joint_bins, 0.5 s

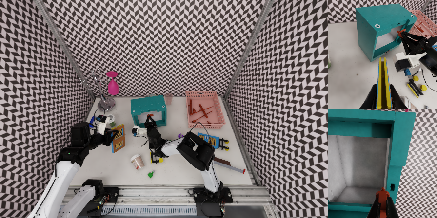R joints 54 116 57 57 41 -93, 393 47 171, 97 23 -3, 1 7 100, 10. L joints -2 46 43 -32 27 3, 265 218 227, 71 -48 -50, -43 -87 22, 14. Camera -119 -55 878, 64 1 -77, 0 -100 -1

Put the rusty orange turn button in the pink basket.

128 127 129 125 128 129 7 128 128 128 128 128 128 0
